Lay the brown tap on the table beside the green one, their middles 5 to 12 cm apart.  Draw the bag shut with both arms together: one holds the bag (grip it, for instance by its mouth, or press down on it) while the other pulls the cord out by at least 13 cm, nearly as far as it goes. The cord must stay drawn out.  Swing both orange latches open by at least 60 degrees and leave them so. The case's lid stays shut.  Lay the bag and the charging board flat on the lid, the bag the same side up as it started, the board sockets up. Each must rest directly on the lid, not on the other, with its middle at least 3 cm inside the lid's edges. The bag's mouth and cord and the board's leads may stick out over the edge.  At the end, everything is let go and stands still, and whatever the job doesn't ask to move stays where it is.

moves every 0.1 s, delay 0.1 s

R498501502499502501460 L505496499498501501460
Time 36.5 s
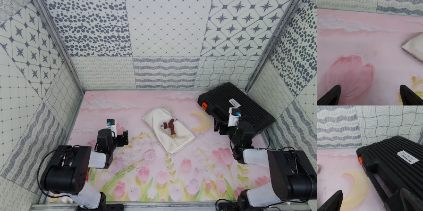C549 R585685390492528596600505507087 L446706383510550586599490494088

R497501504497503502460 L509491499495501501460
R494502509494507505460 L519480498490502503478
R490501515492510508460 L525466500488503504500
R491498516493511508462 L521469499488502504500
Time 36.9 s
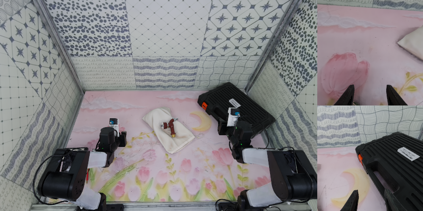C549 R583686391494532595600507504029 L451703382512555583599491491047

R494502515491513508482 L521481492482501505500
R495507514489515509500 L522493486477500506500
R495507513489514508500 L523493485478500506500
R494507514489515509500 L526492486479500506500
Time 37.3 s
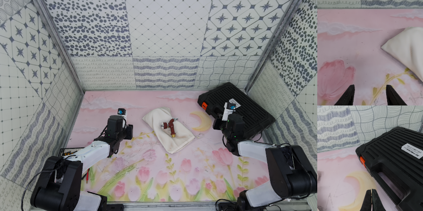C549 R579686396500539592599515494000 L461693383515565575599493486046

R494507513488516509500 L527498485477500507500
R494507512489515509500 L525503486479500508500
R494507512489515509500 L526505485479500508500
R495508511488516509500 L527505484479499508500
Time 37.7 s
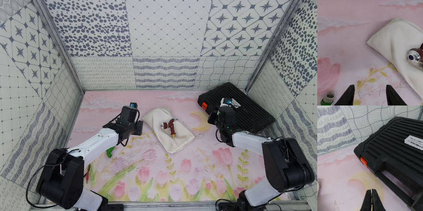C549 R576687401507548587596522481000 L473689381515577562598495482046

R495508511489515508500 L527503486481500507500
R494508511489515508500 L530502487481500507500
R494509510488515508500 L529502485480500508500
R495508510488514507500 L528502487481500508500
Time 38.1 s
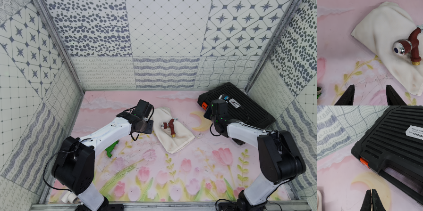C549 R573688406512557581590528466000 L486690379513588546598497479046

R494508510488515508500 L529502484480501508500
R494509510487515508500 L529502482479501508500
R495510508488514507500 L526502483481501507500
R495511509486515508500 L524502481481501507500
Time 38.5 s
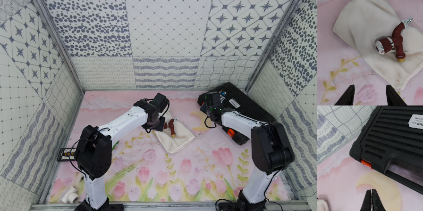C549 R571689412516566573582532453000 L499689379509594532597498476046

R494513510485517509500 L521503480481501508500
R493512515483518510500 L516502482484501507500
R493514512483518510500 L509503482486500506500
R496514502485514507500 L499503482489499505500
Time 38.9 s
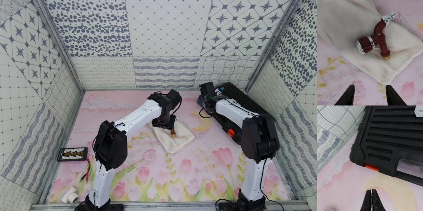C549 R568690420519576563570534438000 L509689377507598520596499474046

R497515497485512507500 L495502487492499504500
R498514496485511506500 L495501491495499503500
R497511501487511506500 L496501493496499503500
R499511498489509504500 L497501495497499502500
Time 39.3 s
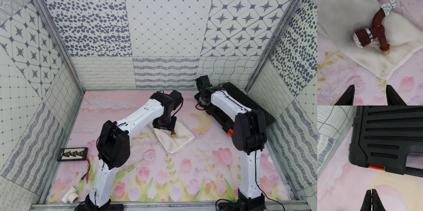C549 R565692424518583552560533427000 L508689374505599514596499474046

R501512495489508503500 L498501496497499502500
R501511495490507503500 L498501496
R501509499491507503500 L499501497
R501509497492506503500 L499501498
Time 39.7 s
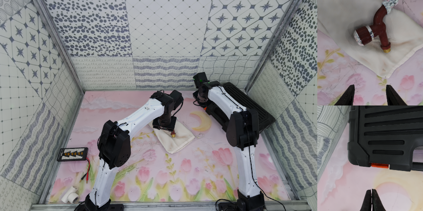C549 R564694425517587546554530421000 L508689374503599512597500475046

R503508497492506502500
R503509495492505501500
R503507496493504501500
R503508493494503500500
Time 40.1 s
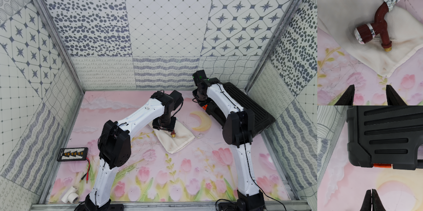C549 R563694427516589542549529418000 L508690373503599511597500475046

R504507492495502499500
R504506494496501499500
R504506495496501499500
R504506495497501499500
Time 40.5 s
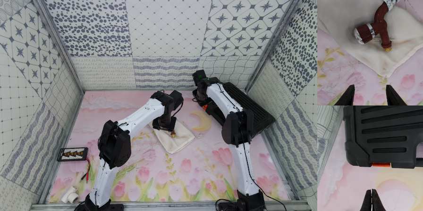C549 R563695426516590540548528417000 L508690373503599511597500475046

R503505496497501499500
R502504498
R501503499
hold
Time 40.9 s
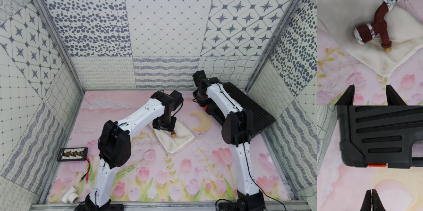C549 R564696425517591537548525416000 L508690373503599511597500475046

R500498501
R500497501
R500497501
R500498501
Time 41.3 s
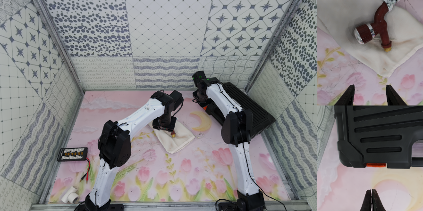C549 R564697425517592536547524415000 L508690373503599511597500475046

R500498501
R500498501
R500498501
R501498501
R501498501
R500498501
R500498501
R500498501
R501498501
R501498501
R500498501
R505504503 L504504504502496500500
R509509506 L508509508503493500500
R515514508 L515518515506486500500
R518518508 L520524522510480500500
R520520508 L523527527512475500500
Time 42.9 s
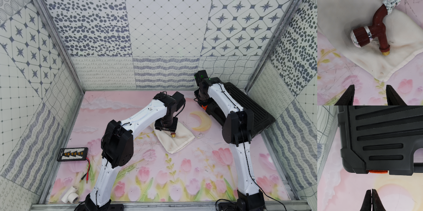C549 R567696428518590539545527415000 L511693375502599513598501481046

R519522508497498499500 L523526530514473500500
R512525505496497500500 L520526529514474499500
R504524504497497500500 L514527526513476500500
R497525501497497500500 L506528520510483500500
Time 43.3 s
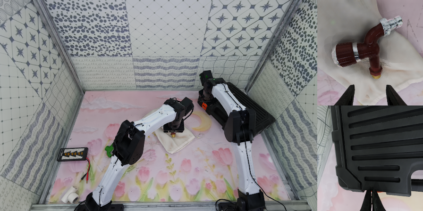C549 R574699430519590538544527414000 L518703380498598521600502500046

R496530499497497500500 L502528515507489500500
R493532494496497500500 L498521511506493500500
R490533490495497500500 L496518507504495501500
R485534487494497500500 L495513505503497502500
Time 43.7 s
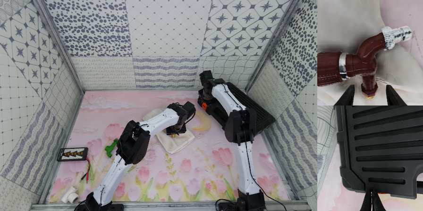C549 R573699432519589542545530416000 L521711384496596527599500512046

R481535484493498500500 L494509504502497502500
R477539481492498501500 L493507503502498503500
R476542477491498501500 L492508502501498503500
R478543478491498502500 L491508501501498503500
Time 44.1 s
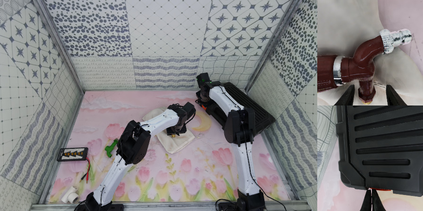C549 R570702430520588543546530417000 L522712385497596528599499513046

R500500500500500500500 L500500500500500500500
R500500500 L500500500
L501497502
R498504498 L502497502
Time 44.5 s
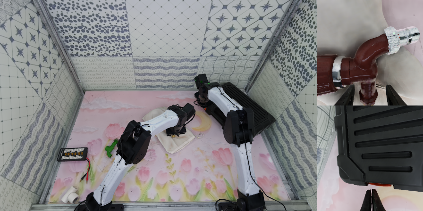C549 R568701430520587544546532417000 L521714385496596528599500514046

R500509495497499500500 L501497502
R501510495497499500500 L501497501
R501510496497499500500 L501497501
R500509496 L501497501
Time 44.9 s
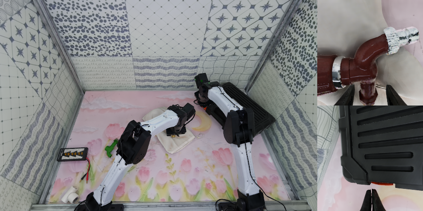C549 R568701431520587544546532417000 L521714385496596528599500514046

R499507497 L501497501
R499507497 L501497501
R499506498 L501497501
R499503499 L501497501
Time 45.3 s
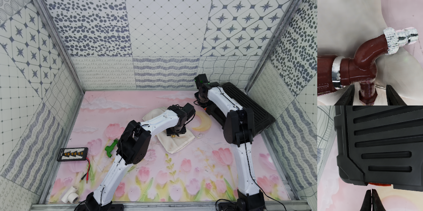C549 R568702430520588543546530417000 L521714385497596528599500514046

L501497500
L502497500
L502497500
L501497501
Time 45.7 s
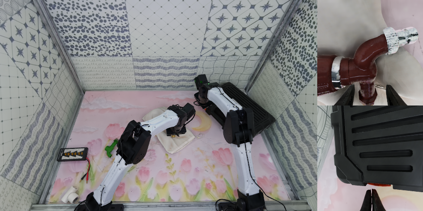C549 R568703430519588543546530416000 L521714385497596528599499514046

R501499496497499500500 L500498501501499500500
R501499492494499500500 L499498502
R502498492494499501500 L498499502
R503498495495499501500 L497499502501499502500
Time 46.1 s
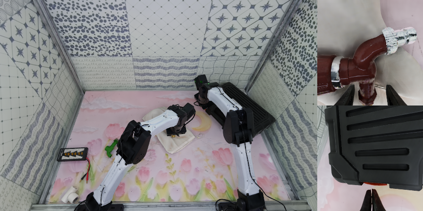C549 R568704428519590539547527416000 L522713385497596528599499514046

R505499497496499501500 L496500502
R505499499496499501500 L496500502501499502500
R505500501 L495501502501499503500
R505499503 L496502501501499503500
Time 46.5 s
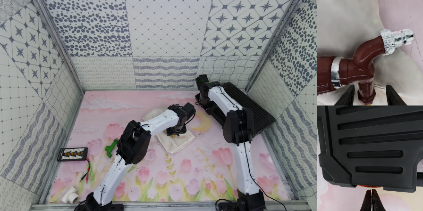C549 R569705427518592534547523415000 L522713385497596528599499514046

R505497503 L496501501501499503500
R505495503 L495502501501499503500
R504494504 L495503501501499503500
R504494504 L495503501
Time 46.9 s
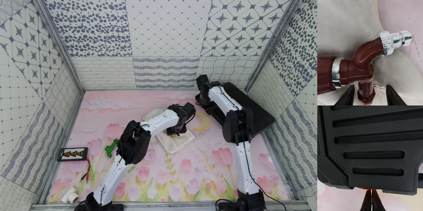C549 R569706426517593533548521415000 L522713386497596529599499514046

R504494504 L496503500
R504494504 L497503499
R504494504 L499503499
R504495504 L499503499
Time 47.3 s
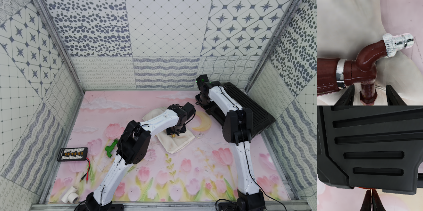C549 R569706426516593532548521415000 L521712386495595530599500514046

R504496504 L499503499
R504497503 L500503499
R504498503 L500503499
R504498503 L500502499
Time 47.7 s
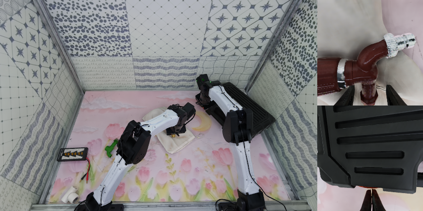C549 R569705426516593533548521415000 L521713386495595530599501514046

R504498503
R504498503
R504498503
R503498503
R503498503
R503498503
R503498503
R503498502
R502499501
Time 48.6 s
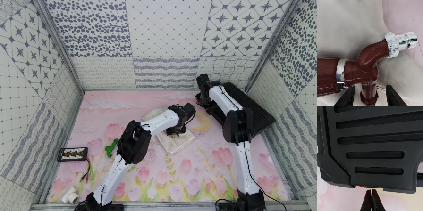C549 R570705427516593533548522415000 L521713386495595530599501515046

hold
hold
hold
hold
R497497501506501502500 L499503499499500500460
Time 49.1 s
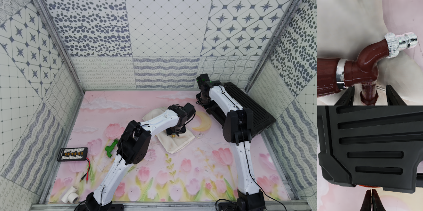C549 R570705428517592534548523415000 L521713386495595530599501515046

R494494503512502504500 L499505498499499500460
R494489503511502504500 L499505497499500500475
R492478507510501505500 L499504497499500500481
R492474510508500505500 L499504497499500500481
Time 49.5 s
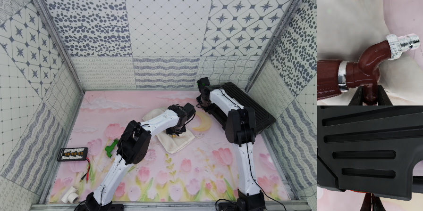C549 R571708426518591537547525415000 L521713386495595530599501515020

R494475509507500505500 L498505497499500500481
R495476508507500505500 L496496496
R496476509507500505500 L493487494
R496477508506500505500 L487475491
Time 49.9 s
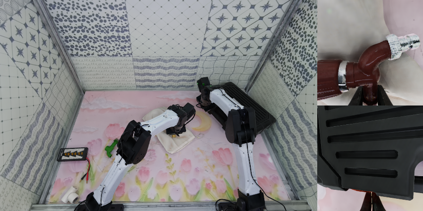C549 R571708427518591538547526415000 L521713386495595530599501515020

R495477508506500505500 L481462488
R495477507506500505500 L480458488
R495477507506500505500 L473460487498495497490
R495477507506500505500 L467465486497490495490
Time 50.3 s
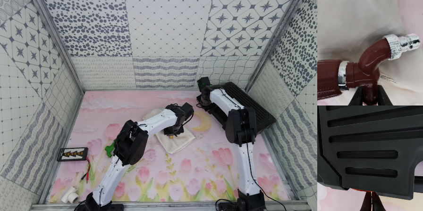C549 R572707427518590539546527416000 L516709382492596527599504515020

R495478506506500504500 L463473483496487494490
R495482506505500503500 L462477482496485493490
R496489503503500502500 L464480482496485492490
R495500499 L465482482496484492490
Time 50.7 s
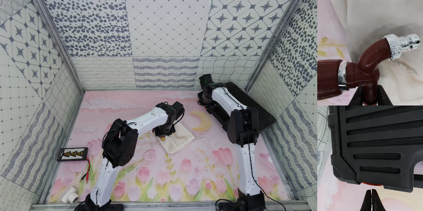C549 R572700430516588545545534417000 L503706376489598519596505527020

R490512492495498501500 L478482490499488492490
R489516490494497501500 L478483489499488492490
R489516490494497501500 L476484487499488491490
R490515491494497501500 L468485482497486491490
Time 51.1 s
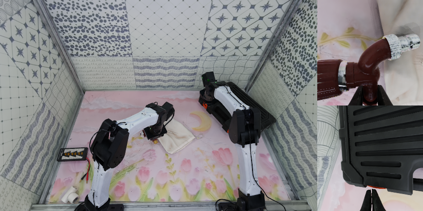C549 R574698432517587547543537418000 L492706371490599512592505540020

R493514492495498501500 L476484490500489492490
R497513494496499500500 L478484491500488492490
R500512496497500500500 L476487488499488492490
R501509498 L469489482497486492490
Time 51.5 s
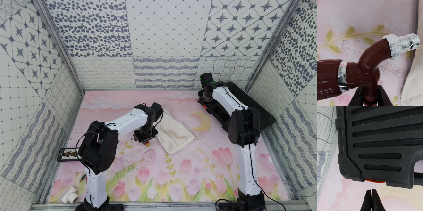C549 R571699430515588545544535417000 L482705366492599506586504551020

R501507499 L476487488499489493490
R501506500 L477490489499488493490
R501505500 L477496486498488493490
R501503501 L477499484497488493490
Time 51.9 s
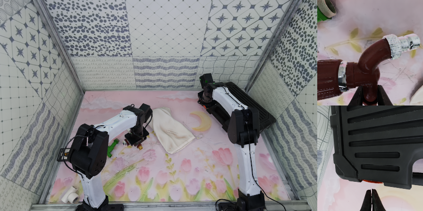C549 R571701429515589544545533417000 L472705361494600501578504562020

L483505490499491494490
L494509498502496494490
L500512500504499495490
R501499501 L503506502504500495490
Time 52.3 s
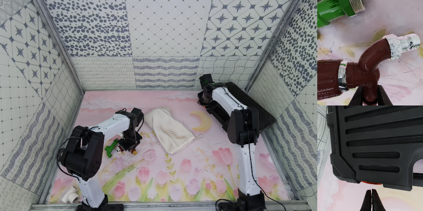C549 R571702429515589543544533417000 L465710357496600495572506569020

R500499501 L503504505504500496490
L503504506504500496490
L503506504503500497490
L502507502502500497490
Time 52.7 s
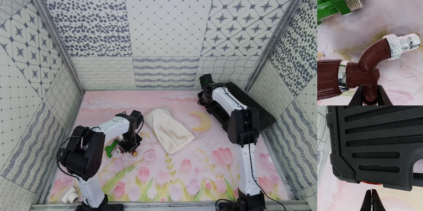C549 R571702429515589543544533417000 L465713357498600497572504569020

L502507502502500497490
L502506502
L502506501
L502506502
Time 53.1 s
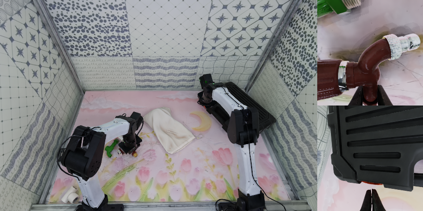C549 R571701429515589544544534417000 L465716357498600499572502569020

L502505501
L502504500
L501504501
L501504500
L501504500
L501504500
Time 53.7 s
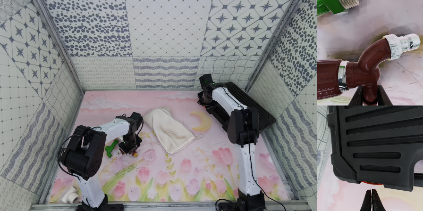C549 R571702429515589544544533417000 L465716357499600499572502570020

L501504499
L501504499
L501504499
R503499504 L501504499499501499527
R506500507 L501504499500501499527
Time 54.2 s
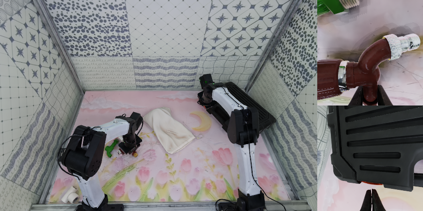C549 R571702429515589544544533417000 L465716357499600499572501570022

R509500509 L501503499500501499522
R511501509
R511504506 L501491501
R511507505 L501485501
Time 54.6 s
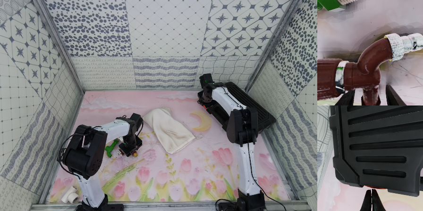C549 R572702431515588544544534417000 L465718357499600499572501570045

R506511503 L501470502
R505516502 L501456503
R505516501 L502458504
R501518497 L505459504502507500500
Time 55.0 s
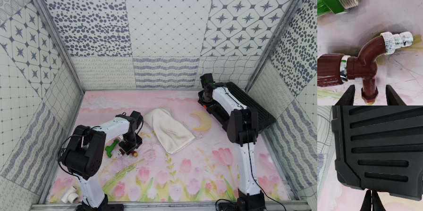C549 R572702432515588546544536417000 L466713358500600498572501570045

R497519493496499499500 L508464503501514501500
R492520489496499499500 L513466507502521501500
R489521486495500499500 L516467510503526501500
R485525483494500499500 L517471510503528502500
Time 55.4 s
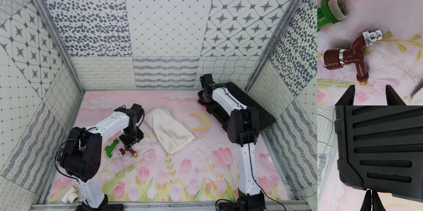C549 R572702433515586548544538418000 L469704362501600502579498561045

R482529481493500500500 L516474511502529502500
R483534480493499500500 L516479512502530503500
R485535481493500500500 L516480512502530503500
R489525493 L518482513503530503500
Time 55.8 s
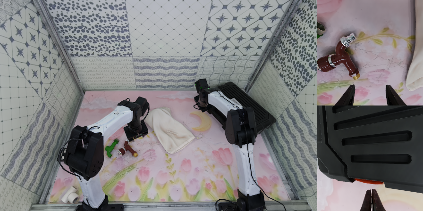C549 R567709428516588544544533417000 L475696367503600505593495538045

R492518500 L519484514504530503500
R495514502 L520487516504530503500
R498513501 L521489517504530503500
R496499501 L522491518504530503500
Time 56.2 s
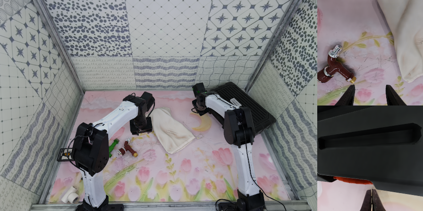C549 R565715426516589543544533416000 L482693372504600507599495510045

R494486500 L523493519505531503500
R496472493 L523493518505530503500
R499460488 L523494518505529502500
R501460488 L517494513504522502500
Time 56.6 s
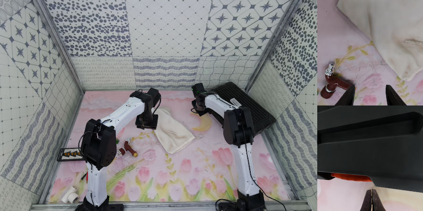C549 R564714425516590542544531416000 L489693378506599509598496482045

R509456480 L515494512504520502500
R515459473501500500500 L515494511503520502500
R520464466 L518493513504520501500
R524470467498500498500 L519494513504521501500
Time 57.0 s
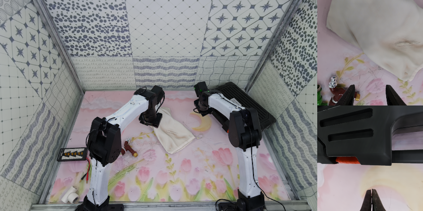C549 R566706418516590541544530415000 L493693382507599511593497464045

R527477466496499497500 L519495512503521501500
R529484465494499496500 L520494512503521500500
R530488462492498495500 L520494512503521500500
R529489460491498494500 L520495510503521500500
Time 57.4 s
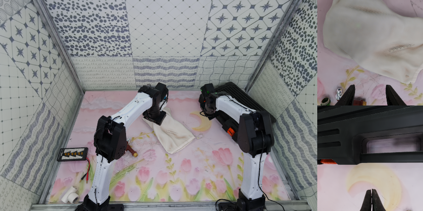C549 R574702407518591536543525413000 L498692387508599513585500447045

R529488460492497494500 L521495509503521500500
R529487460492498494500 L519496507502519500500
R530488461492498494500 L517495506502517500500
R528488464492498494500 L515495504501514500500
